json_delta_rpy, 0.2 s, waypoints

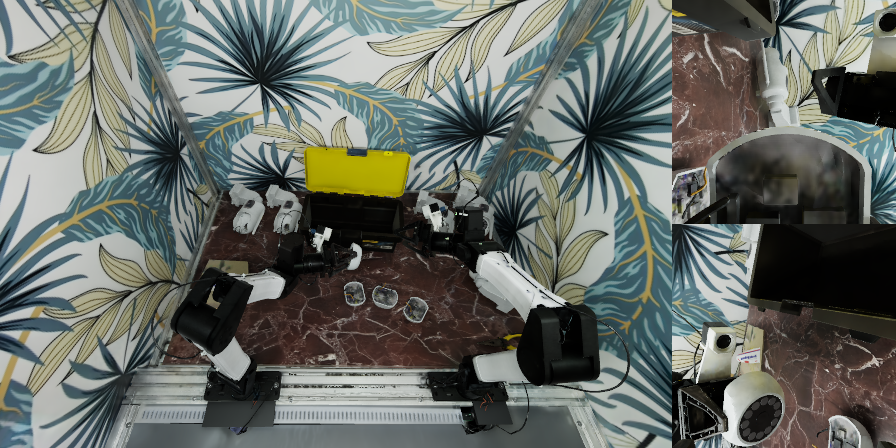R 352 -144 213, 40 83 -39, 16 -48 -86, 79. L 307 14 165, 22 -96 -16, -14 -20 97, 62. Camera -125 58 884, 62 0 -79, 0 -100 0

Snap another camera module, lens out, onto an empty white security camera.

{"right": {"position": {"x": -20.2, "y": 14.5, "z": 2.2}, "rotation": {"roll": 12.8, "pitch": 2.0, "yaw": 0.1}, "grip": 0.89}, "left": {"position": {"x": 10.2, "y": -13.8, "z": 14.6}, "rotation": {"roll": -10.2, "pitch": 6.4, "yaw": 6.4}, "grip": 0.56}}
